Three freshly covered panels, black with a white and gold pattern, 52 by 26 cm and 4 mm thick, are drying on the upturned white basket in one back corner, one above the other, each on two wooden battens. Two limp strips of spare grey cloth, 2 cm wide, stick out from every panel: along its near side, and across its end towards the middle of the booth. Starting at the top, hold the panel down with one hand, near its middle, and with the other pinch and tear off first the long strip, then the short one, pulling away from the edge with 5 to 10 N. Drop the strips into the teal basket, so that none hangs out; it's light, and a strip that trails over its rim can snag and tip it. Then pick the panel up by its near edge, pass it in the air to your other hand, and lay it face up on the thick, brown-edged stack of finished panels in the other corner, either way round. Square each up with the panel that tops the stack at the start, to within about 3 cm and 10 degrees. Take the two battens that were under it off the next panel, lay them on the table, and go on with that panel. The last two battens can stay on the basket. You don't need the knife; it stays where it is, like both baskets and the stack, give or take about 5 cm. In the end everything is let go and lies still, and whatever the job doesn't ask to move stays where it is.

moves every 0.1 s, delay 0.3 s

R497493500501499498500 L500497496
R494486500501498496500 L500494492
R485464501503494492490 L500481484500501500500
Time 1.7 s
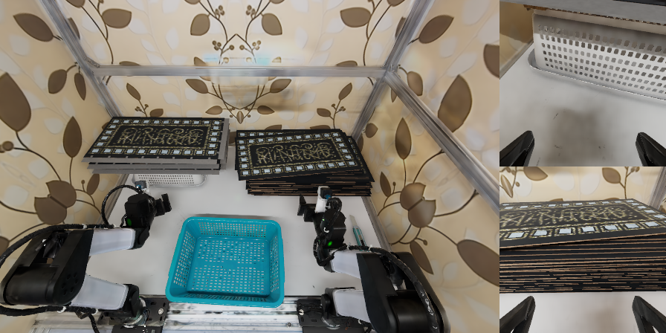C550 R556671353501523597600503498093 L397684359479552583597498525093

R478446502505490487490 L499469478500503500500
R468432503506488482484 L499451477498508501486
R462434502504486478489 L498445477494513501486
R449455500500485474487 L498436484489520502475
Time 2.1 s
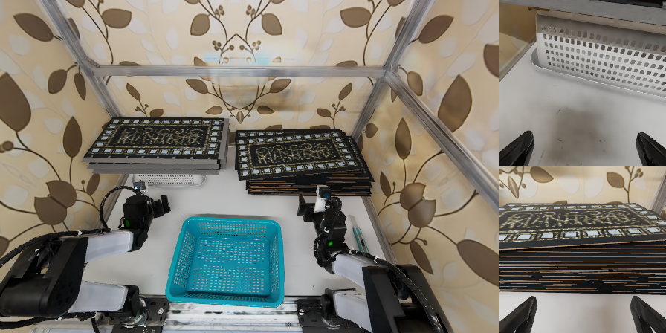C550 R553665352498521598600499502086 L397681357480551583597498525093

R442471500500486472493 L501431489486527502482
R429488500501486470491 L506436494483531502474
R423495502503487470494 L511445496482533502483
R421494504507488470492 L514465512482533501478
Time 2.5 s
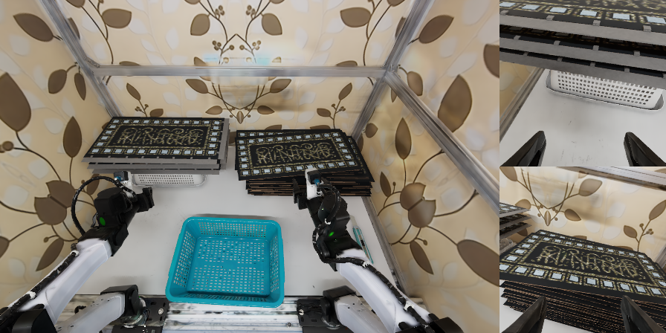C550 R539641353484511598596479517069 L394656353486547587599499516067

R421488505510489472495 L514480526484530500486
R421480506514488474492 L512498547486527499482
R419475507515487475494 L509505561489524499489
R418474507516487476492 L506504572493521500483
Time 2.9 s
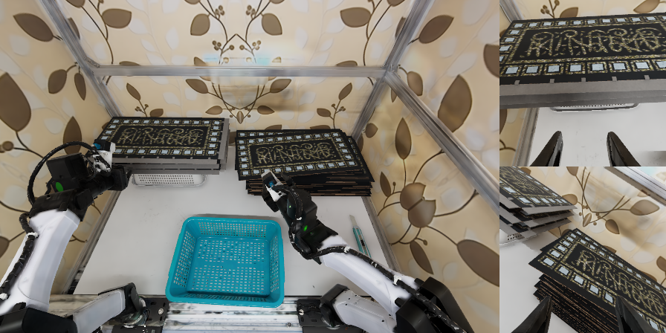C550 R510642352468519593579452537059 L392633359506556583599503490036

R416476506515486476494 L505501576496520500489
R415481504513485475492 L506498570498518500490
R415487503512485474494 L508497563498518500495
R414491502511484473492 L510499541497514499492
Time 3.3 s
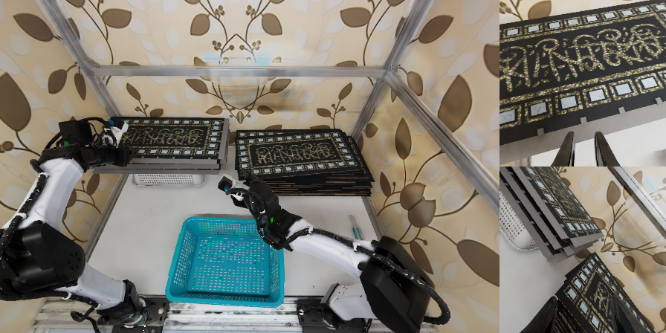C550 R482639354456519588556429543049 L391635382522566572595500470014

R414495501510484471494 L510501524496511498500
R420498500509485472493 L511504503495508498500
R427501499508485473500 L510501497496506498500
R447505497505488478500 L510502493497505498500
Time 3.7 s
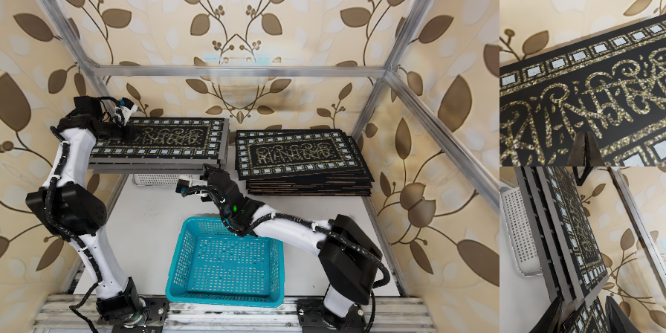C550 R453634356446520582530414541039 L390635405530566569591502458000

R463509497503491482500 L509501496498504498500
R482511495501494488500 L508502498499504498500
R490508496500496492500 L508501499499503498500
R494506496500497496500 L507500500500503498500
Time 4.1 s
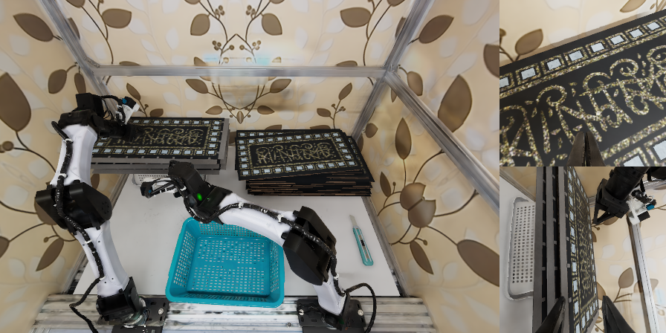C550 R431631357440525576506407535034 L390635406532568566589501455000

R494502497 L504500500
R493500497
R493500497
R494499497
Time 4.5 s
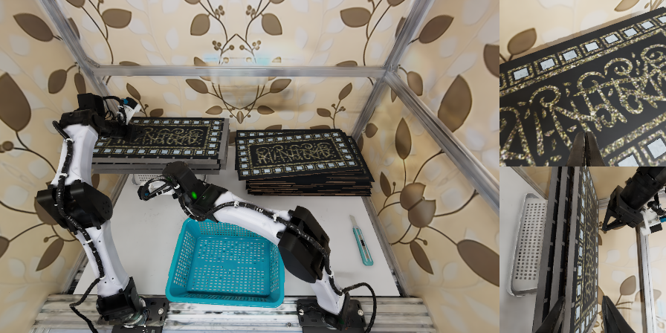C550 R429634357440530575497406535034 L392635405535568564588499453000

R495499497
R497499498
hold
hold
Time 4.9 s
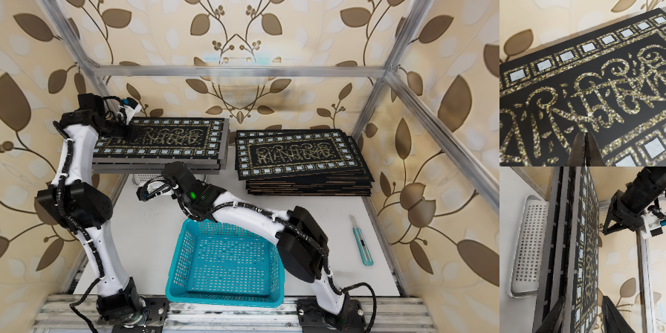C550 R428634356440530574496406535034 L393635405536568564588498452000

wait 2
R498502503 L501502503
R496504505 L502505506
R490512511 L502510510502499500500
R485518516500501501500 L503514514
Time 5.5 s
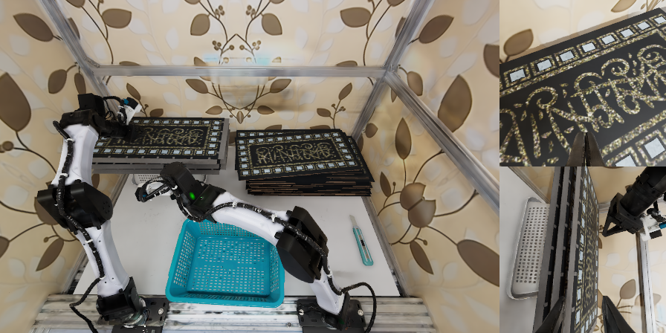C550 R427634356439530573496406535034 L393635405536568564588498452000

R480523522 L504518514503499499500
R479525526500502502500 L504515513503499499500
R481521526500502503500 L502515510503499499500
R484516525501502503500 L501509507504499500500
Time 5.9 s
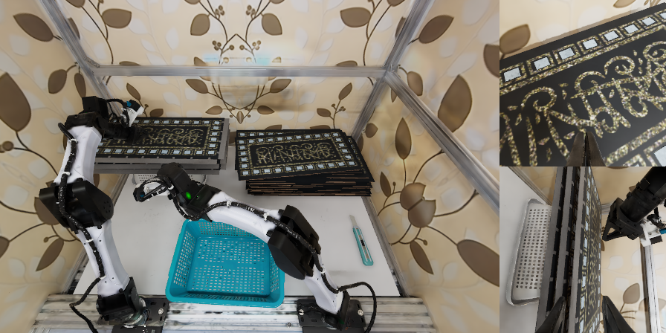C550 R423638358439531573496407535034 L393640407537568563587498452000

R491509523501502504500 L501509505503499500500
R495506521501502503500 L502506503503499500500
R499503517500502503500 L501509500
R500501514 L501512498
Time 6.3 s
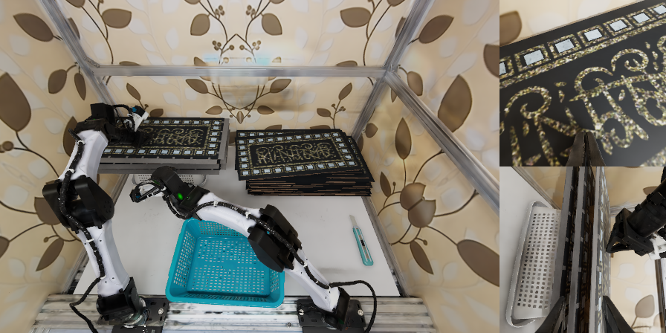C550 R414648363439531573495407536034 L394646409538567564587497451000

R502500510 L501514497
R503501508 L501515496497497500500
R504501508 L501515495496497500500
R505502507 L501515494495497500500
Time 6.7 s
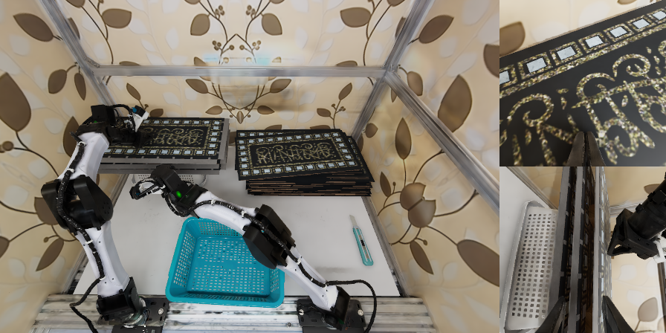C550 R412649367439529573497406535034 L394646411538564567587500450000

R505502507 L501515494494497500500
R505503507 L500515494494497500500
R505502507 L501515494494497500500
R503502505 L500515494494497500500
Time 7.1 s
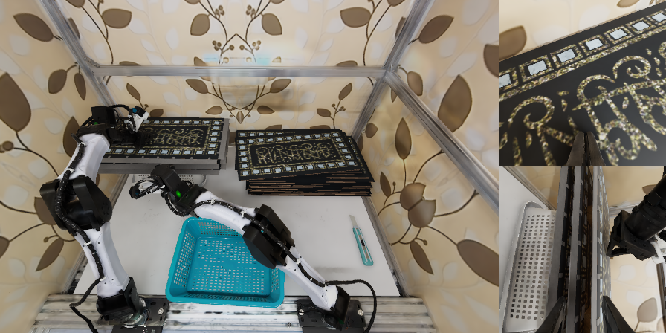C550 R412649367439529573498406535034 L394646411538562568587502450000

R501502502 L501514494493498499500
R500502499 L501514494493499499500
R499501498 L501513494494499499500
L501512494494499499500
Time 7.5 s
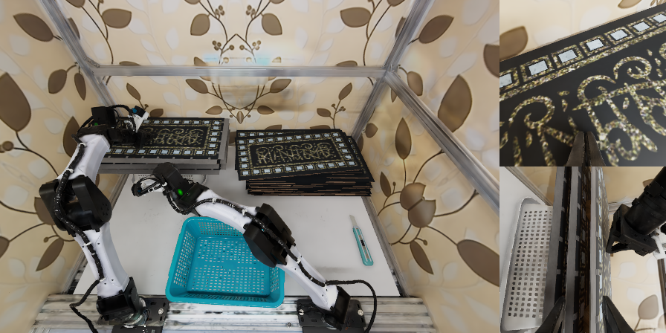C550 R413649369440529574499406535034 L394646411537562569587502451000

L501512494494499499500
L501512494495500499500
L501512494495500499500
L501512494495500499500
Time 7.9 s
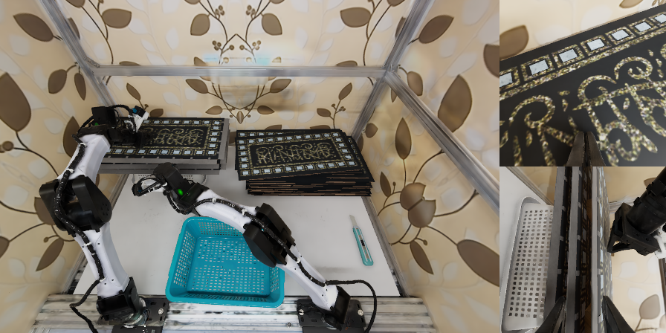C550 R413649369440529574499407536034 L394646411537562569588502452000

L501512495495500499500
L501512495495500499500
L501512494495500499500
L501512494495500499500
R504500506500501500500 L499512494495500499500
R509500511500502500500 L497512494495500499500
R514500517500503500500 L496512494495500499500
R519500524500505500500 L494512494495500499500
R520498525501505500500 L494512494495500499500
R518497523501505500500 L494512494495500499500
R511497514501503500466 L495512495495500499500
R504497506501502500466 L495512495495500499500
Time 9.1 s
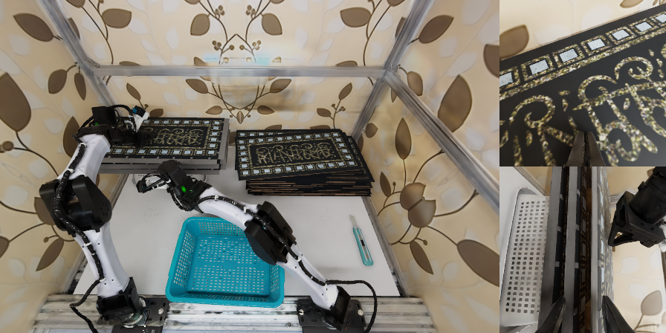C550 R417650374442530576499407536034 L394646411536562569588502452000

R501497502501501500487 L497512495495501499500
R501503501 L497512496495501499500
R502505501 L497512496496501499500
R501505500 L497512497496500499500
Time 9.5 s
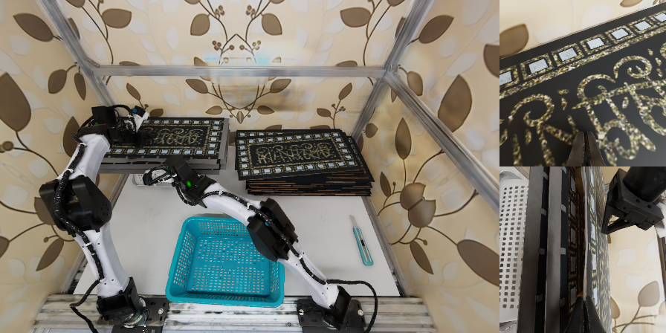C550 R420648378444527578503406535001 L394646411536563569588501452000

R501504498 L497511497497500499500
R501504495 L497512497496500499500
R501504489 L497512497496500499500
R501503483 L497511497497500499500
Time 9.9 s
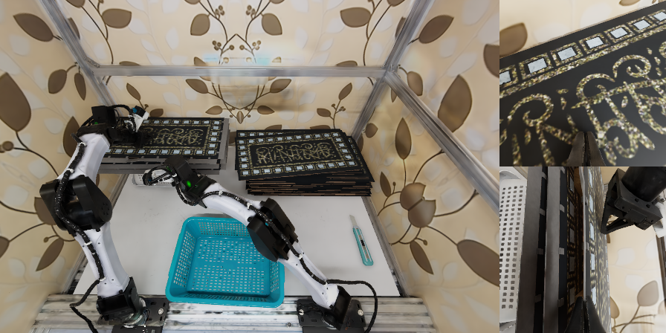C550 R420648378444527578503406535001 L394647411537563568588501452000

R501503473499499497500 L497511497497500500500
R500504463498499495500 L497511497497500500500
R498510455497494490500 L497511498497499500500
R497512453497490487500 L497511498497499500500
R498513454497482482500 L497511498497499500500
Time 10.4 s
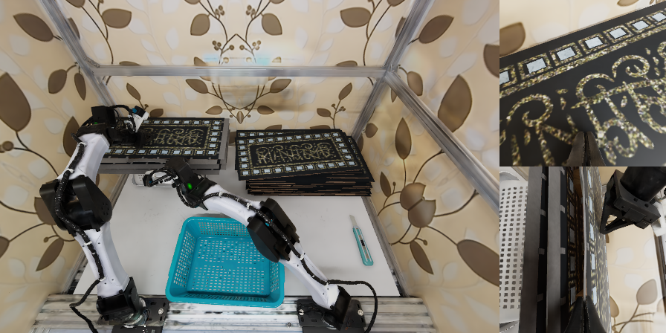C550 R421649376444526578503406534001 L394647411538563567587500451000

R499514455497477478500 L496511498497499501500
R500512454498474477500 L496511498497499501500
R500512451497472478500 L496511498497499501500
R501510446496473480500 L496511498497499501500
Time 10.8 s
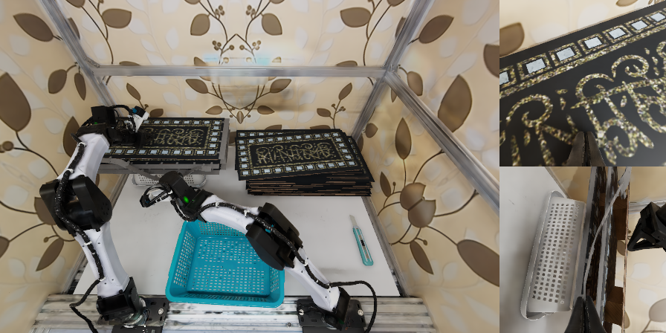C550 R418659362439539569485409538001 L394646410539563567587500451000

R498507440495473483500 L496511499497498501500
R498501441495475487500 L496511499497498501500
R496493446495478491500 L496511499497498501500
R497486459497483495500 L496511499497498501500
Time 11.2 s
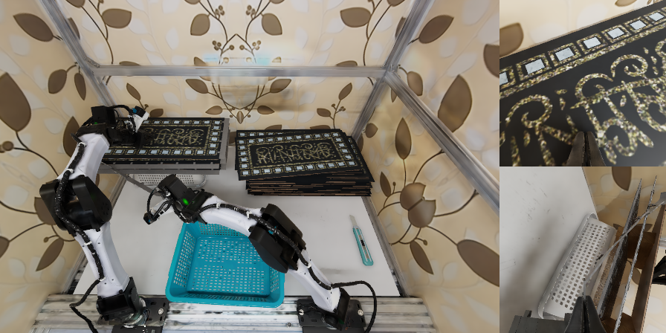C550 R418666351435556552458417536001 L395646410539563567587500450000

R498482470499487498500 L496511499497498501500
R498477482500491501500 L496511499497498501500
R498473488501494503500 L496511499497498501500
R497471491502495504500 L496511499497498501500
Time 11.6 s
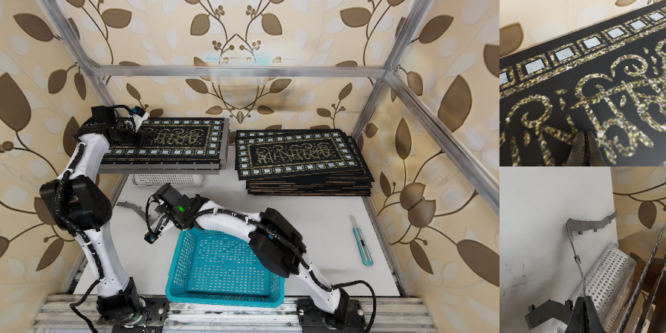C550 R417672337435568535441426532001 L395646410539563567587500450000

R496470493503496505500 L496511499497498501500
R496469494503497505500 L496511499497498501500
R496468494503497505500 L496511499497498501500
R496471494503497505500 L495511499497498501500
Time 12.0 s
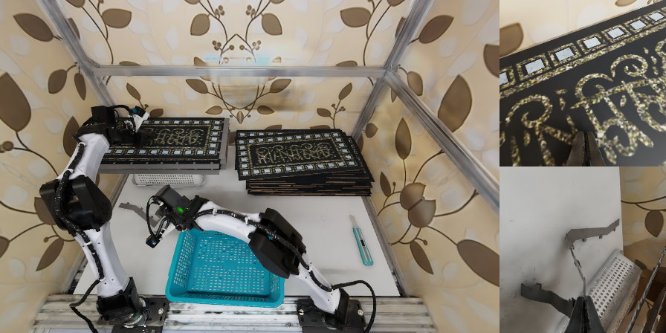C550 R418674335436570532437429531001 L395647410539563567587500450000

R496479496502498504500 L496511499497498501500
R497491498 L496511499497498501500
R498501500 L496511499497498501500
R499505501 L496511499497498501500
